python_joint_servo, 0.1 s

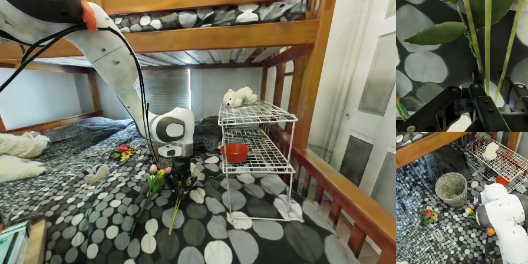R joints 28 34 -18 -118 8 139 147, 520 66 44, -20 -12 -97, 60 -80 -2, 25. Camera 241 -387 476, 61 73 -30, 76 -64 -1
arm.servo_j([0.488, 0.601, -0.320, -2.064, 0.144, 2.420, 2.570])
arm.gripper.move(0.025)

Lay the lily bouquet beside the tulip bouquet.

arm.servo_j([0.505, 0.664, -0.332, -2.009, 0.154, 2.428, 2.571])
arm.gripper.move(0.000)
